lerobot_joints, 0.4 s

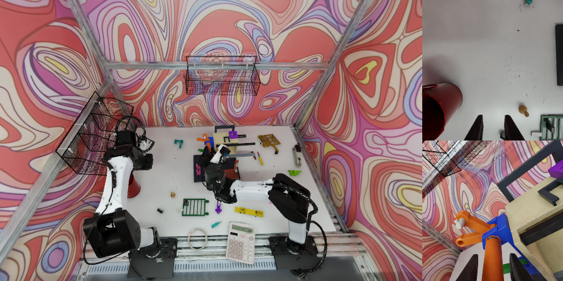R joints 61 112 65 47 56 38, 366 58 235, 100 7 0, 6 -78 -62, 31. L joints 12 79 74 -62 7 11, 309 348 201, 40 -4 -91, 0 -100 5, 21. Camera -123 65 890, 64 -2 -77, -2 -100 1
{"right_j1.pos": 61.1, "right_j2.pos": 111.7, "right_j3.pos": 65.4, "right_j4.pos": 47.3, "right_j5.pos": 55.8, "right_j6.pos": 37.7, "right_grip.pos": 34, "left_j1.pos": 12.4, "left_j2.pos": 78.9, "left_j3.pos": 74.1, "left_j4.pos": -61.7, "left_j5.pos": 6.6, "left_j6.pos": 10.7, "left_grip.pos": 23}

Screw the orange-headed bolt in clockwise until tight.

{"right_j1.pos": 61.2, "right_j2.pos": 112.6, "right_j3.pos": 66.1, "right_j4.pos": 47.6, "right_j5.pos": 57.0, "right_j6.pos": -21.0, "right_grip.pos": 35, "left_j1.pos": 12.4, "left_j2.pos": 78.9, "left_j3.pos": 74.1, "left_j4.pos": -61.7, "left_j5.pos": 6.6, "left_j6.pos": 10.7, "left_grip.pos": 24}
